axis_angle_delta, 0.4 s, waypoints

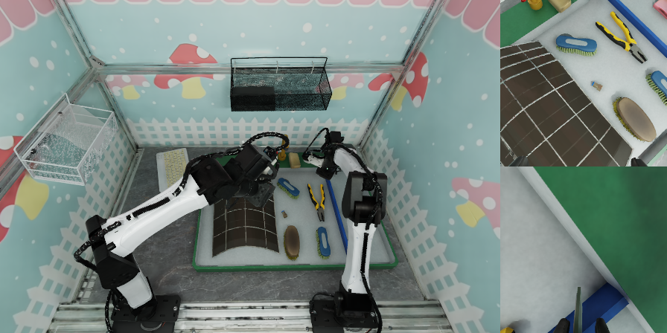R 536 -334 51, 34 -8 -94, 79 -51 33, 19. L 274 -37 299, 50 -40 -77, -63 -78 0, 64. Camera -126 -7 878, 64 0 -77, 2 -100 2

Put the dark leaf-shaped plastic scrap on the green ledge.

right position: 2.6 2.2 3.4; rotation: 0.81 -0.32 -0.49 17.2; gripper: 1.1
left position: 0.0 0.0 0.1; rotation: -0.03 -0.82 -0.57 0.1; gripper: 6.4
